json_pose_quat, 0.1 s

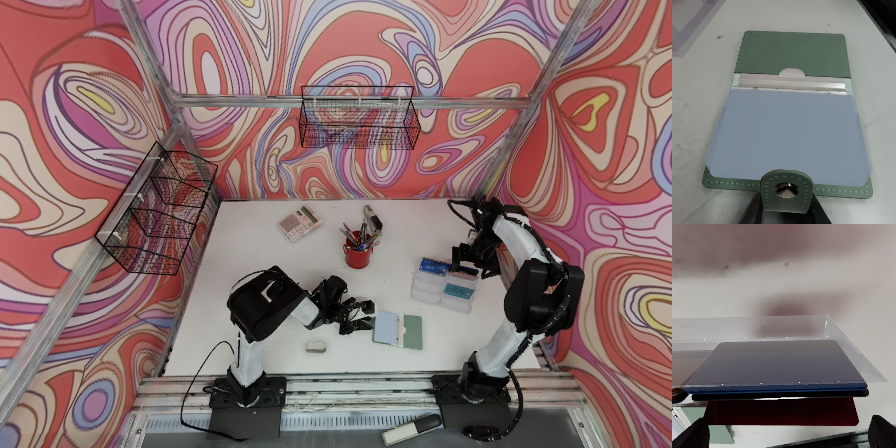R 299 -350 129, -11 2 -99, -30 -95 1, 87. L 184 -41 13, -10 -85 -51, -99 11 2, 21. Camera -124 74 888, 63 -1 -77, -2 -100 1
{"right": {"position": [0.299, -0.350, 0.129], "rotation": [0.001, -0.987, 0.153, 0.056], "gripper": 0.087}, "left": {"position": [0.184, -0.041, 0.013], "rotation": [0.375, 0.585, -0.642, 0.324], "gripper": 0.021}}

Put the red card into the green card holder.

{"right": {"position": [0.298, -0.349, 0.139], "rotation": [0.009, -0.984, 0.151, 0.093], "gripper": 0.090}, "left": {"rotation": [0.375, 0.586, -0.642, 0.324], "gripper": 0.014}}
